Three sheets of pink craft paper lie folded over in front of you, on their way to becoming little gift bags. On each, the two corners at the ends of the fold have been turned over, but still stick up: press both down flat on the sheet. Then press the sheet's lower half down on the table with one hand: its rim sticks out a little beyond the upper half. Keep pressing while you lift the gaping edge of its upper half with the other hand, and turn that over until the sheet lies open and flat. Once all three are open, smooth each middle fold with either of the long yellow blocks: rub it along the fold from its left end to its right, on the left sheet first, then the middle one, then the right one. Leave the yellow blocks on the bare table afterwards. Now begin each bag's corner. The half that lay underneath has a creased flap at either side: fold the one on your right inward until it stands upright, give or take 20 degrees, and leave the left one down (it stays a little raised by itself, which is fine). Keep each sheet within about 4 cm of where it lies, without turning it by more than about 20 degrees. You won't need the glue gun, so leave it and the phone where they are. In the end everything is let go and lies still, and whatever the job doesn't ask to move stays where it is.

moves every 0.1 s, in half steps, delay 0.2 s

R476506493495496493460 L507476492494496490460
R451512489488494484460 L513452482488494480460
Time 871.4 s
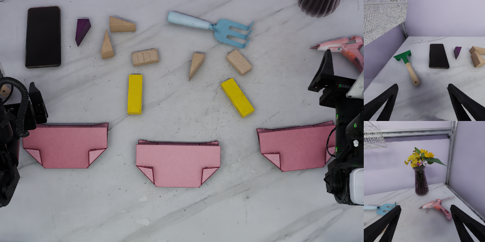C568 R586672355516502599598508484093 L416693348480540589598507519095

R432516482482490479460 L523442467483490470460
R427512479481490476481 L533448457480488466480
R434508479481492473490 L541496440467486465489
R438516476479492472500 L536532428456482464500
R438520476475492472500 L529538429453478465500
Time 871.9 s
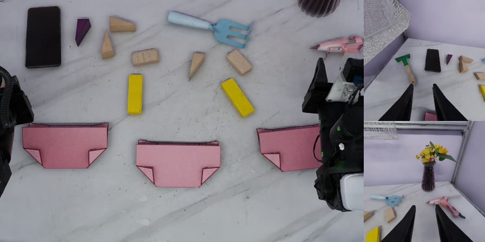C568 R574673353508508599600499492037 L420681345484544588598495521037

R438520476474490474500 L522524432457476467500
R437518478474488474500 L521510438460474468500
R436512483474486476500 L520508440460474468500
R434508483474484476500 L518508444458472469500
R434508483473482478500 L517512445458472469500
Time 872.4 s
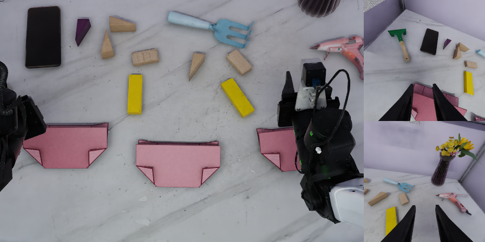C568 R559677348499522598599484505037 L428685334489568573593481532037

R432508482471478479500 L518516448455474470500
R433510481469476478500 L518524448452474471500
R430512477468472480500 L516528452449474472500
R425512474466468483500 L515526458451472473500
R422512472465464485500 L510524462453472473500
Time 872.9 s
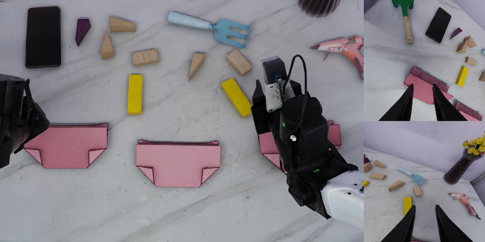C568 R545679346488538592594475522037 L431686328493584553582474551037

R420510471464462487500 L505522466452470475500
R419516468461460487500 L502518469453470478500
R418524466459458486500 L503514470452470480500
R419528464457454487500 L503512470453470481500
R419526461458452488500 L503508467454470483500
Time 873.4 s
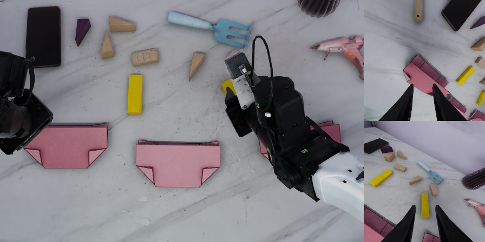C568 R530679343473556578585476547037 L434691326500596529569479570037

R419522461459452491500 L503506467453468485500
R417520456461450492500 L502504464454468488500
R417518456462448495500 L501502466453468490500
R418516454464448496500 L498500462455468491500
R419514452466448495500 L498496462456468493500
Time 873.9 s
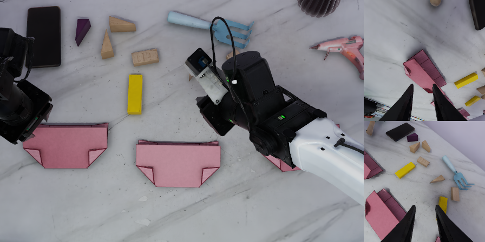C568 R515683340459573554568486572037 L434693326507599508553490584037

R418512449468448496500 L499494461455468495500
R418510449470448497500 L500494463463476497500
R420510450471448498500 L498494462473484499500
R422510451475448500500 L497492461479490500500
R424510448477448501500 L496492466484494500500
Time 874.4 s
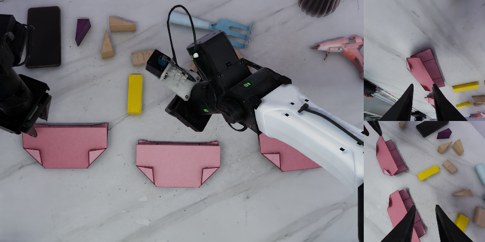C568 R499685337449582527545499589037 L435693326511599492540503592037

R424508448479450500500 L497492469484496500500
R424508448481450501500 L496492470486496501500
R426506449485452503500 L497492473487496502500
R428508448486452504500 L497494480490498501500
R430508449488454505500 L499494490
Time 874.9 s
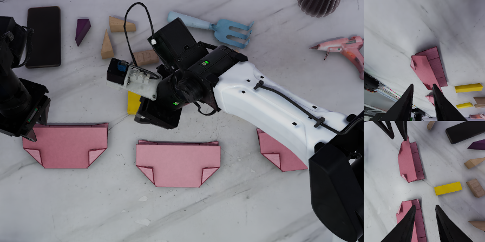C568 R483688333444583504519508598037 L434693323512598487537508593037

R427506450488454505500 L500496496
R451504456489466503500
R457504458491468504500
R464504459492470502500
R458504465494470503500
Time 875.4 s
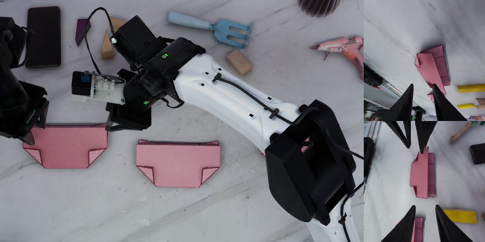C568 R469690329442581488495511599037 L434692321512598484536511593037

R470504464492476502500
R478508462491480500500
R483506465491482500500
R480504470492482502500
R480504470492484502500
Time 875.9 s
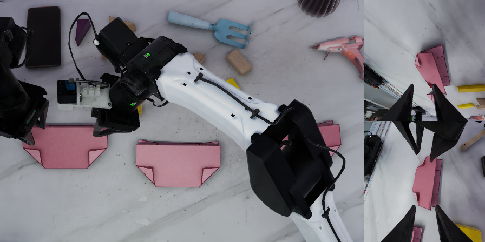C568 R462691327442580482483510598037 L434692321512598484536511593037

R481506469493484501500
R481506469493484501500
R481504469493484501500
R487504470493486501500
R493504471491488500500
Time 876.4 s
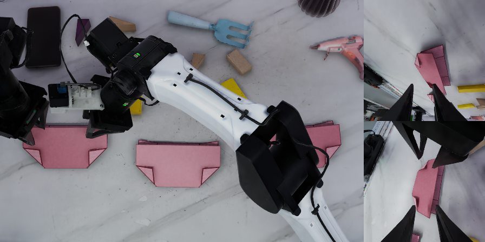C568 R459691326442579479477509597037 L434692321512598483536511593037

R497502473491492500500
R498500476491492500500
R498500476491494500500
R498500476491494500500
R498502478494494499500
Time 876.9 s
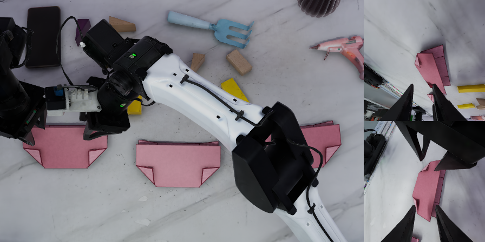C568 R457692325442578477474509596037 L434692321512598483536511593037

R499502486494496499500
R499500493
hold
hold
hold
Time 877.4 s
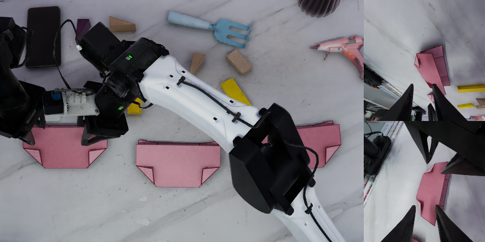C568 R457692322443578473472513595037 L434692321512598484536511593037

hold
hold
R498528499 L494530494497506496500
R497558494 L489558491497514494500
R498556492 L491552492497514494500
R497534494 L494530503501510494500
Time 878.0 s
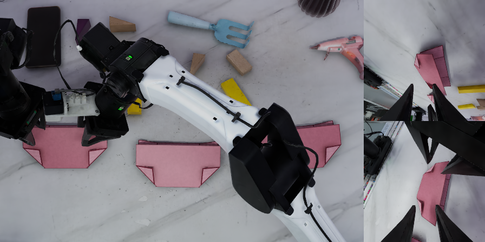C568 R457693322443578472472513595037 L434694321512598483537512592037

R490504501505500503500 L499504513507506495500
R493502501 L500496512506504497500
R497526498 L499520506
R498550499 L498542503
R500568504509502500500 L498558508509502496500
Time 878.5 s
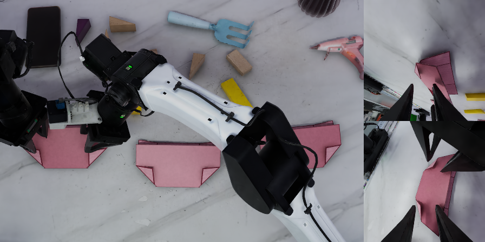C568 R457699321444578472471513595037 L433700320514597481541512590037

R500572512517502503500 L497564517516502493500
R499566518528502507500 L497552526529500489500
R494554522538502510500 L498544531536500486500
R494528519535502508500 L501522531532500488500
R494524519526502503500 L504516530525502493500
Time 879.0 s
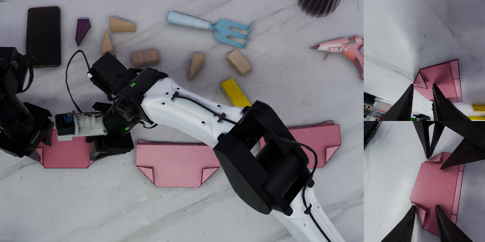C568 R458710321442577475471509595036 L433710319518597485542506591037

R496522519520504497500 L502514529517502498500
R504524514515504494500 L500512528513502501500
R508524514511504492500 L499514527513502501500
R509524512511504492500 L499514527513502501500
R509494512509504492500 L499486527513502501500
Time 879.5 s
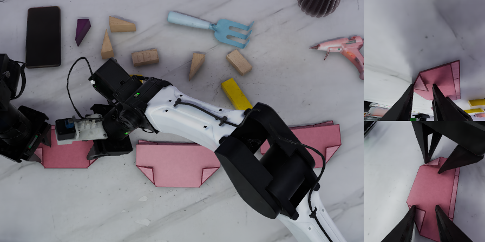C568 R456710322437576481470499595036 L433711319522597491541499591036

R509466512509504492500 L500458528513502501500
R509440512511504492500 L500430528513502501500
R509414512508504493500 L500404528513502501500
R508398511508504498500 L499398518511502501500
R502386508508502502500 L501408503506502501500
R503402506507502504500 L500440491
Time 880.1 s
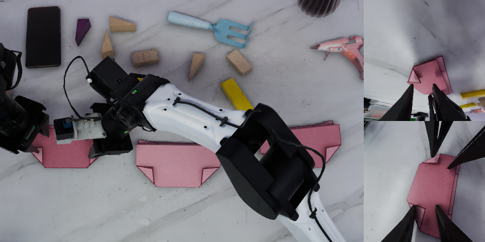C568 R457709322441579483470499596036 L433704323521598496541495591036

R503428504505502503500 L500462488
R503450502 L500474491
R503458502 L501476498
R501452503490510506500 L504482518491496504464
R499444506476518510500 L511490534476488505464
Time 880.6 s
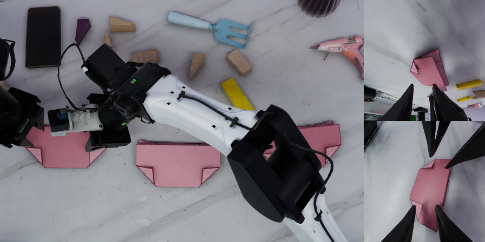C568 R457701323442580484471498596036 L432698322521598495541496591036

R499434506464524512500 L515504547463482509485
R497428505455526514500 L517524535450478511500
R507428516449528513500 L513532517444476514500
R512434523444528510500 L509530508444476519500
R521456532441526506500 L503518490457482515500
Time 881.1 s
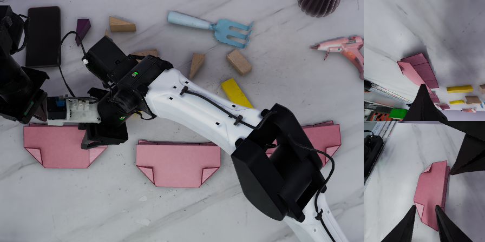C568 R456695323438575479480511597036 L435698333521596483535509593000

R525484533443524503500 L498506476470488513500
R528514523446518497500 L495494468479492509500
R524534507453514494500 L495492476486496508500
R513532501461510496500 L496494486490498506500
R508526498468508500500 L497496489493498505500
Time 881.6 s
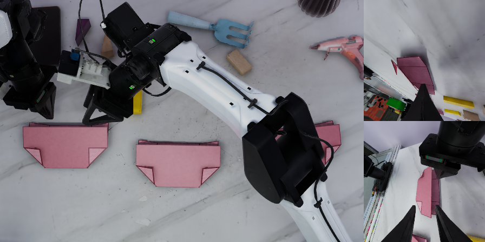C568 R459687331430566471494535594036 L437702334518593467527528592000

R503522499474506501500 L498498492494498503500
R502520501476506502500 L498504492494500503500
R503522504478506502500 L498504495
R505522507478506502500 L501504498
R506520510482506504500
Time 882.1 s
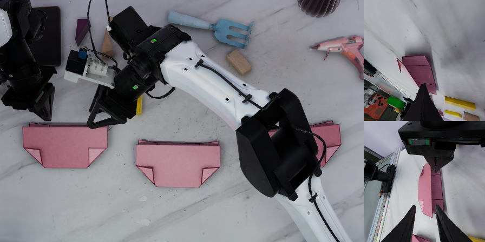C568 R460692330430563465499547588036 L436701333517592464525531592000

R504514509485506503500
R503508506489504503500
R503506504489502503500
R503508504492502502500
R503508504492502502500
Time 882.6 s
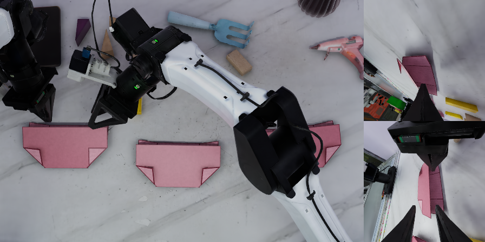C568 R461694331430561463501552585036 L436701333516592463525532591000

R503508504492502502500
R503510504492502502500
R503508504
R501504503
hold
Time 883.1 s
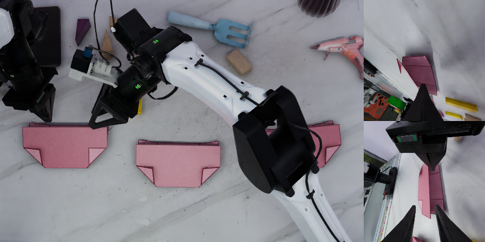C568 R461694331429559462501555584036 L436701333516592463525532591000

hold
hold
hold
L498476499511500501536
L497450498520502505536
L495428493528502507524
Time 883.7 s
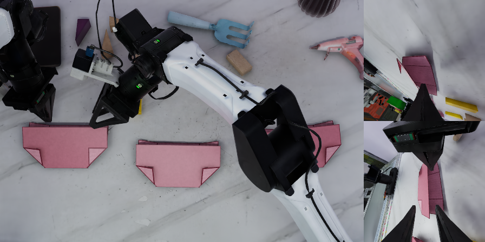C568 R461695331428558461501556583036 L436701333516592463525532591006

L493408492536502509500
L487438479541502509500
L478478462540502511500
L473520455537502512500
L470536467542502512500
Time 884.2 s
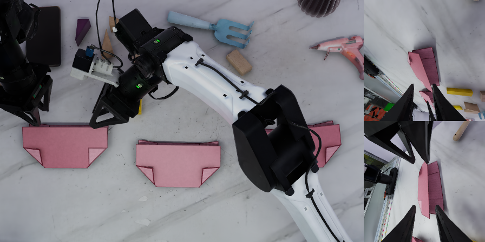C568 R461695331428558461501556583036 L435691328512596475526521594035

L478538499539502508500
L486534524534502505500
L493518542529502502500
L495508534522502501500
L494502522515500502500
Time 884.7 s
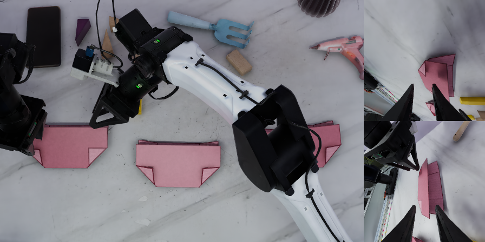C568 R461695331428558461501556583036 L432698318507599486527512596035

L494500515512500502500
L494522510511500501500
L495542509509502500500
L495542509509502500500
L495540518512500500500
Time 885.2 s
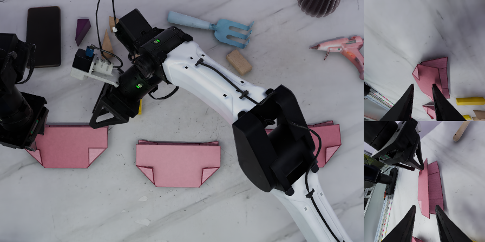C568 R461695331428558461501556583036 L432701321507599491527507596035

L495538520512500500500
L496540519512500500500
L495536518510500499500
L497526514510500499500
L497522514510502499500
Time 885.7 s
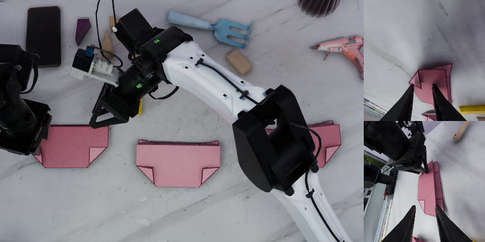C568 R461695332428558462501556583036 L432707321507600494527504596035

L498522512511502497500
L497524514513502498500
L497524514514500496500
L498520515514500496500
L498518512511500497500
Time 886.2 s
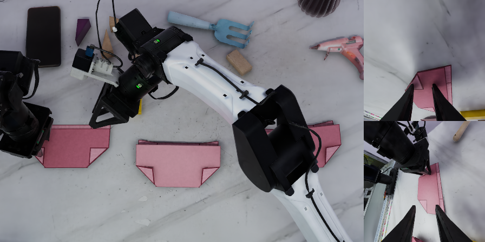C568 R461695332428558462501556583036 L432711322507600497527501596035

L499518511508500498500
L499518511508500498500
L499518511508500498500
L499518511508500498500
L499518511508500498500
L499518511506500497500
L499518511505500498500
L499518511505500498500
L499518511505500498500
L499518511505500498500
L499518511507500499500
L499518511505500498500
L499518511505500498500
L499518511505500498500
L499490511505500498500
L499462511505500498500
L497434514508500498500
L498410512508500498500
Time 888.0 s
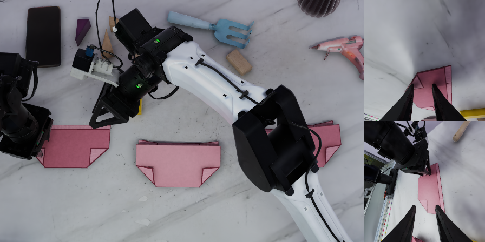C568 R461695332428558462501556583036 L432711322508600499527499596035

L497404510508500498500
L499412502
L498444495
L499468490
L499482493
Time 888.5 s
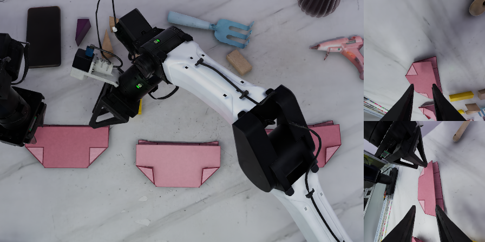C568 R461695332428558462501556583036 L432698325508600502527496596035

L498482499
L506490517491500495465
L515496531477498492465
L515502531479498493485
L517516519470498492500
